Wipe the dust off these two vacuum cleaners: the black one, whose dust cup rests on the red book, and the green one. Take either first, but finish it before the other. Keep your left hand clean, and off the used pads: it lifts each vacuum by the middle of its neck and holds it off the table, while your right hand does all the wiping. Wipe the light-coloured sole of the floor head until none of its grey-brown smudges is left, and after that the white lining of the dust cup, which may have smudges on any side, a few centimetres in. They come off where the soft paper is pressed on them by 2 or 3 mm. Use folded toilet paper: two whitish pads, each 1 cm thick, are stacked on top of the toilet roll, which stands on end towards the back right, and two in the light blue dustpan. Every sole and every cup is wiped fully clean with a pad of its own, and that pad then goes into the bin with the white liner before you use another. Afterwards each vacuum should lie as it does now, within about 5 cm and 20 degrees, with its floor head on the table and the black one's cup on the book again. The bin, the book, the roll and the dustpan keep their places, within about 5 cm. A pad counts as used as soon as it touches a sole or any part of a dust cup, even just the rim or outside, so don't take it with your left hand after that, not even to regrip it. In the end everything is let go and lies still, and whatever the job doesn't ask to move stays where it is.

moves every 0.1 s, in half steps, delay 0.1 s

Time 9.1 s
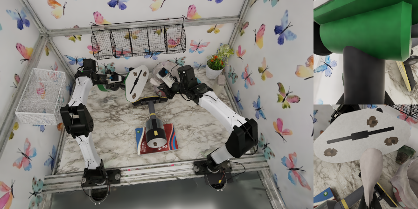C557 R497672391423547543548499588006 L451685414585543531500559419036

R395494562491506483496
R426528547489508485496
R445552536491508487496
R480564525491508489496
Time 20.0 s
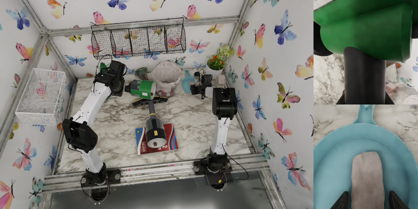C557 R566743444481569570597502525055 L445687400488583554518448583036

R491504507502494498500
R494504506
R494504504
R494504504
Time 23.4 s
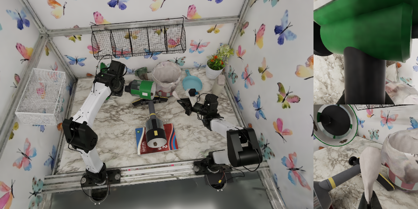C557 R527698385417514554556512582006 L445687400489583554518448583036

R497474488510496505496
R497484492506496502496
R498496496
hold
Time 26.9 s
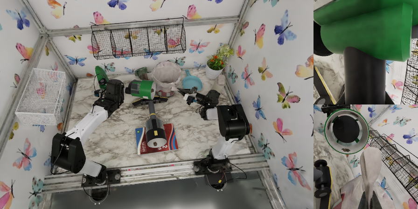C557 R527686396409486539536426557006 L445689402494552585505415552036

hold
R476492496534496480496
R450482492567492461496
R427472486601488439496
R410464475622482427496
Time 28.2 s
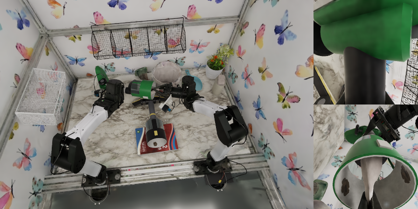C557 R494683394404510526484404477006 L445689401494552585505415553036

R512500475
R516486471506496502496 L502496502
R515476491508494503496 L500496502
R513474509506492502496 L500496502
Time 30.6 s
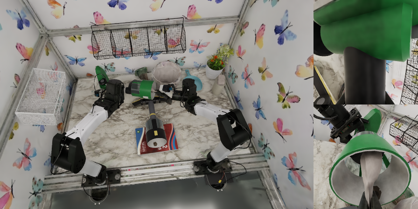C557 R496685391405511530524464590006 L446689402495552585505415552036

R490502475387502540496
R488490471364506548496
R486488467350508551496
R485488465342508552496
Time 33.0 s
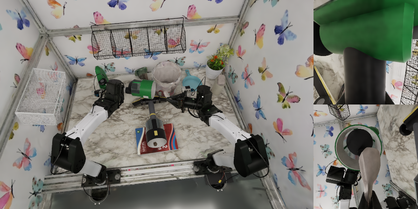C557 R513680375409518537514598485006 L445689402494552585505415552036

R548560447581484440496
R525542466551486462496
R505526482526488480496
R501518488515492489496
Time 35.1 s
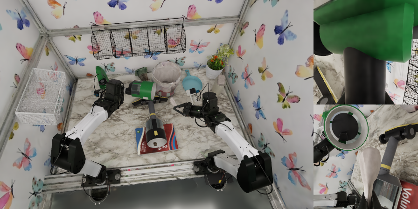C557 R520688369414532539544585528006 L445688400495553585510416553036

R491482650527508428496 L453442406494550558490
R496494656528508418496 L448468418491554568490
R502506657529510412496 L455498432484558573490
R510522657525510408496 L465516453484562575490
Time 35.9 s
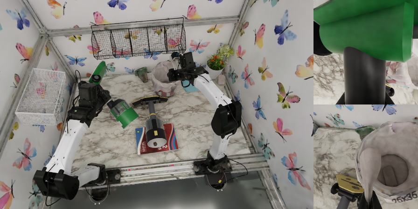C557 R515682423452564560587527541006 L431675381506557582577445533036

R517610573496506444496 L487514513503574564490
R515626535485504461496 L490526529503576562490
R506616525484502473496 L495540542503576562490
R501572514491500483540 L496552552503576560490
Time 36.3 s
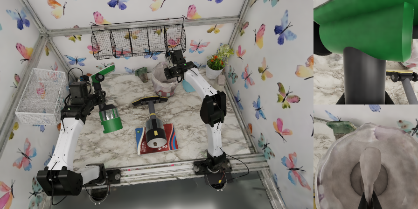C557 R516698436470574560592505539006 L425676383512559579596474505036

R499534508497500488540 L498554558506578559490
R500510506501500492540 L497550568510578557490
R500506504500500494517 L496546578514578555490
R502476496504500494509 L498548586516580553490
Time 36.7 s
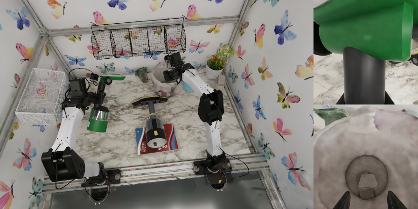C557 R517703437473577558592503539055 L422685392519567572596504471036

R505446488508500497500 L497554590516580551490
R528410478512510499500 L497562596514580549490
R548378470516520501500 L499570596514580547490
R603388470518540501500 L500578600513580547490
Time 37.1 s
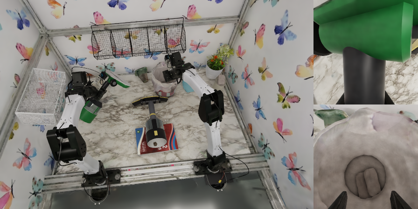C557 R518700436474576560592501538060 L420694406524571567574531440036

R648422475516558501500 L500584600513580545490
R684482482508564499500 L500590604511580545490
R695516497504564498500 L500598602507580545490
R687532498504554498500 L508608581501568534490
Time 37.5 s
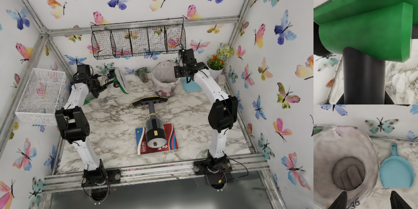C557 R534687432486571569598500520060 L418703424527573563541550424036

R675528497508546501500 L516618557496556526490
R667520495512538501500 L527620520489538511490
R665512496516532499500 L530616502486524501490
R661516496516526499500 L529594490486514493490
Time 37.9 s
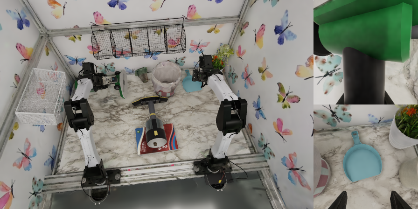C557 R569698430508572568599499490060 L416718439527576559507559420036

R657522498514518499500 L527576490491510491490
R644526499512512499500 L523564486489506489490
R634528500510508499500 L519560481487506489490
R580518504508502499500 L518558477485504487490
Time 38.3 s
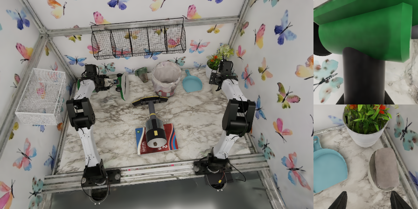C557 R597704428518570569597500475060 L418721441528576559503561420036

R531514508504496498500 L518560477485504487490
R495516508500492500500 L520560475483504487538
R483518507498492500500 L518560475483504487538
R488522503496494500500 L518552475483504487531
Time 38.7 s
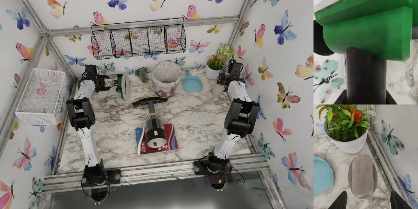C557 R606703429520566572596500473060 L418722441529575559502561421055

R490522501496496500500 L514552475483502491500
R492520499 L508556471479500492500
R496514500 L502552474480498497500
R498506500 L500536480484498499500
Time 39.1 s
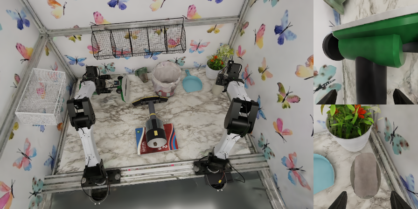C557 R605706429519567571597500475060 L420725440533575557503560420072

L499518486490498499500
L499504492
L487474481
L477450464
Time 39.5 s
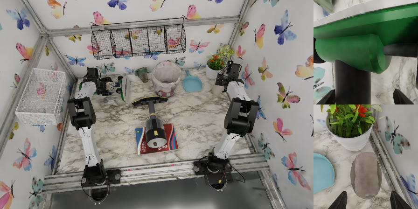C557 R605706429519567571597500475060 L420729438534578553504555417072

L479412434496486498500
L485376407492474493500
L512364393485450487500
L540370393481430483500
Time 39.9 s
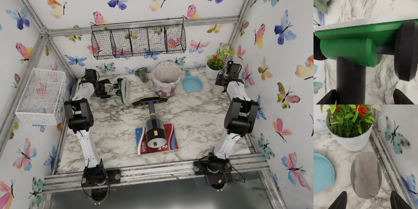C557 R605706429519567571597500475060 L420726429534580549509550414072

L566402399474416478500
L592434403468412476500
L597458409466406475500
L593468413464400475500
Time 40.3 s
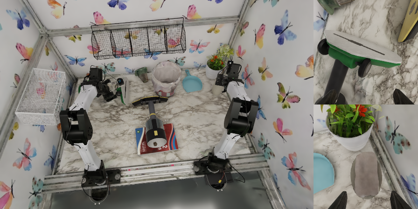C557 R605706429519567571597500475060 L434709411526584547545533417072

L594472419466396475500
L598472423468392478500
L604476428468392478500
L609472436472392478500
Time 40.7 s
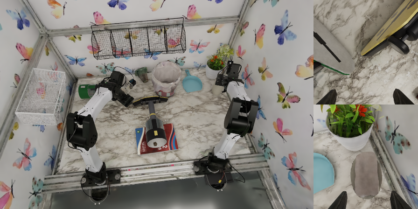C557 R605706429519567571597500475060 L455710396518592535579508439072

L616478449474390476500
L620498451470390478500
L612512454469398480500
L603512458471404482500
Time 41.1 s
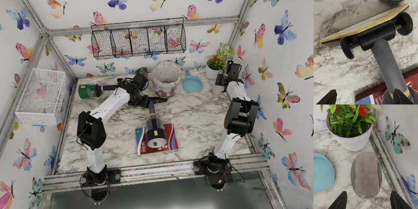C557 R605706429519567571597500475060 L479710385515595526597490480072

L556498478485430489500
L518486497494452496500
L491480507502472500500
L487478515506484500500
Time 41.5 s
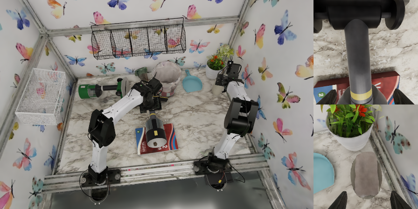C557 R605706429519567571597500475060 L491713378514597519598484512072

L489482517508492503500
L489482517508494503500
L489484517508496503500
L489488513508498503500
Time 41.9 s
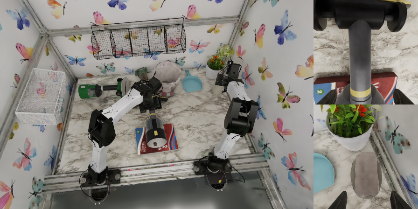C557 R605706429519567571597500475060 L491711379513597520597483516072

L491494507
L496496504
L500496500
L500496500
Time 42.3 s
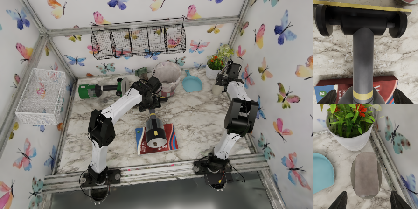C557 R605706429519567571597500475060 L490711380512597522597484517072

L502496500
L502496498
L502496498
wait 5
R503512516500496500500 L499524510
R506524533500492500500 L498552522
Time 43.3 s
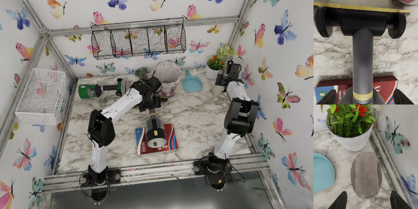C557 R605706429519567571597500475060 L490711381512597522597484517072

R507534539500492500500 L500570528
R507534541502492500500 L502576532
R504522532504494500500 L510576531
R504512528508496499500 L514582525
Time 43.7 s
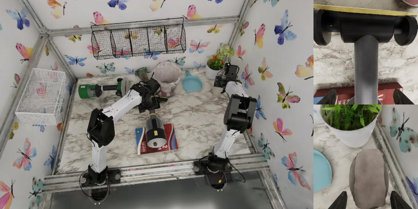C557 R604715432516570569597500478060 L489717383513596524597483516072

R506500525508496499500 L511570517494500502500
R505498518506496500500 L507552511494500502500
R503500512 L503536508494500502500
R503500510 L502530506494500502500
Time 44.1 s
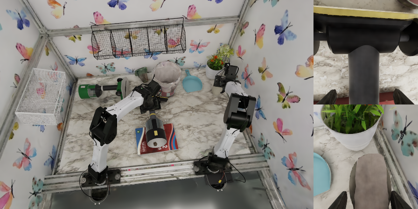C557 R605715434516568571598500479060 L490723385513596524597483516072

R505500508 L500532504494498502500
R505500508 L500532502494498502500
R505498508502500500460 L502528502494498502460
R506494506502500500460 L502520498494500502460
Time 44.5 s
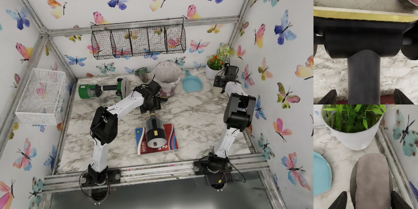C557 R604716434515569571598500480060 L490724386513596524597483516072

R504490506504500498460 L502508498496500500460
R504492504504500498478 L500502498498500500465
R502494502502500500482 L500502498498500500465
R500498500500500500483 L500502498498500500465
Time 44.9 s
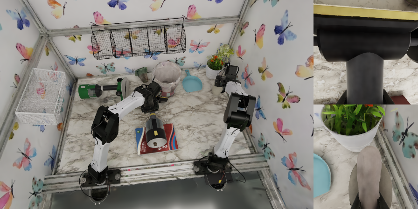C557 R605716435515568572598500480019 L490726386512597523597484516036

R500498500500500500483
R498478496 L501476490
R498456494 L502452480
R487432485500496500490 L501410456
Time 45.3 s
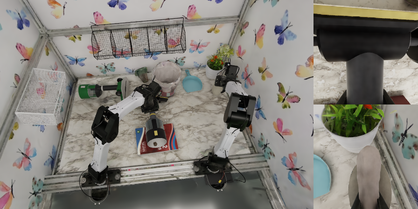C557 R605714436515567572598500480018 L490726386512597522597484516036

R476414476500490502490 L505370436
R437418453500470504490 L482358448511526493490
R402422440503450508490 L464350469523550486490
R373432428503436510490 L444348494534572478490
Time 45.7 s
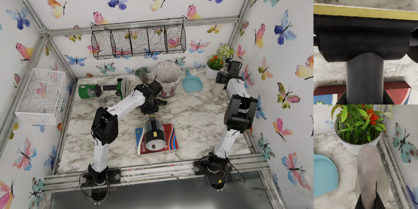C557 R602704434509566574599501486012 L489719379510598515599488512036

R356454419501426512490 L433360511538582477490
R344470416497422512490 L434380519540588479490
R342476414497420514490 L447394514540594479490
R344472412497420514490 L459398507540600477490
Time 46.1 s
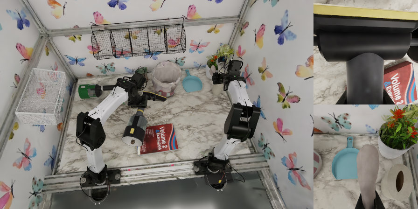C557 R584693426482562576598505519011 L476706382523595519596481479036

R346468408497418514490 L466394503542602475490
R347466404497418514490 L472386504546602473490
R349458402499418514491 L477378508552602470490
R351446405503420514491 L487382515557604468490
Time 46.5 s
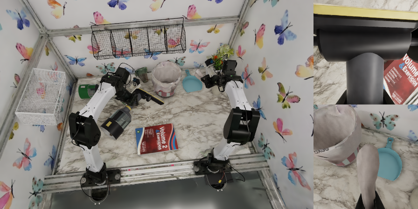C557 R563690416451561563583510555011 L465701385537592513577478441036

R355440403505420514491 L491402515555604468490
R359440401503422514491 L499428516550600470490
R365446400501424516491 L507446515550598470490
R381462409497432514491 L521456510549586468490
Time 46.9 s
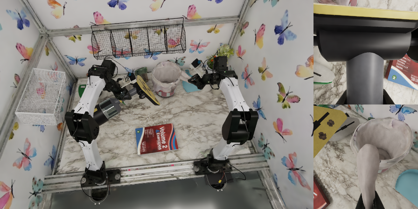C557 R541680406428555543556508583010 L459693391551585511542486411036

R398480416491438513491 L533458509549574466490
R435498437487458509492 L538450499540552469490
R466504451485476507492 L536440495532534472490
R487506463486488505492 L533434494524520476490
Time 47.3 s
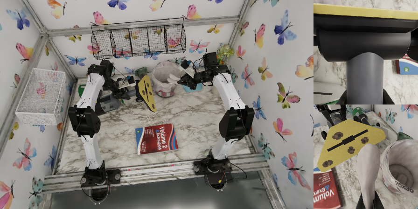C557 R527675399417551523531507595010 L459696394559581504512495401036

R490502469488492505492 L531436494520512477490
R492502473490494505492 L529438494518508479490
R492502475490494503492 L527438494516508479490
R494502479490496503492 L527440494515506481490
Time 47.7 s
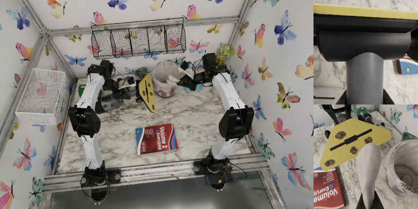C557 R526675397416551520528509596009 L460695394561579503508498400036

R497502486492498501492 L523444494513506483490
R497500492 L517454493511504487490
R498500496 L508464495509502491490
L504480496504500494490
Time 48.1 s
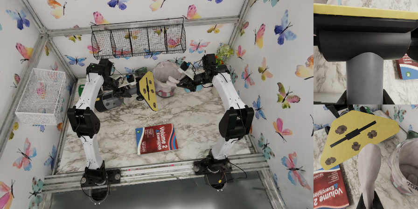C557 R526676395415551517527513595009 L462690394566575506506503400036

L502494498
L500506502
L500510504
L498510504
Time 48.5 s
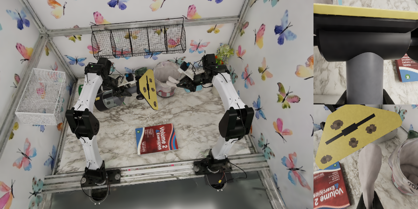C557 R526676394415551517527513595008 L463687393568573507505505400036

L498510502
L498510502
L498510502
L498510502
L498510500
L500510500
L500510500
L498510500
L498510500
L498508500
L498506500
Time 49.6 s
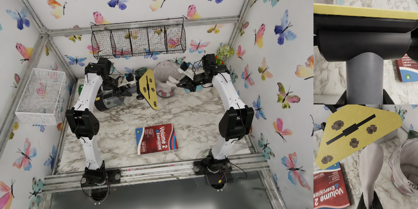C557 R526676394415551517527513595008 L463687393568573507506505400036

L498506502
L498504502
L500504502
L500504502
L498504502
L498504502
L498504502
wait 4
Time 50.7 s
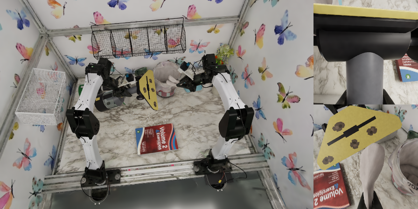C557 R526676394415551517527513595007 L462688393568573507506504400036

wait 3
R514530505500514496494
R529560512499530492495
R551606518497550486495
R566626533497566482495
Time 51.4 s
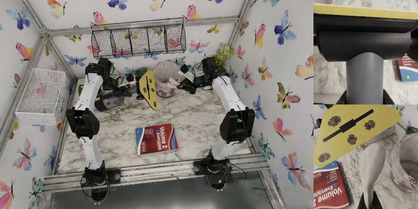C557 R526679394417551520530513594007 L462688394568573507506504400036

R580638550502576480495
R586640563506580478495
R589638567508582477495
R593634567510582477495
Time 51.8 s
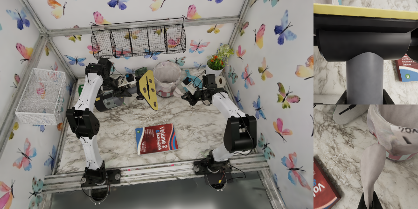C557 R536706394434563541562514577007 L462688393568573507506504400036

R591626565512578479495
R590624563511572481495
R566614551511552487495
R545600538511534491495
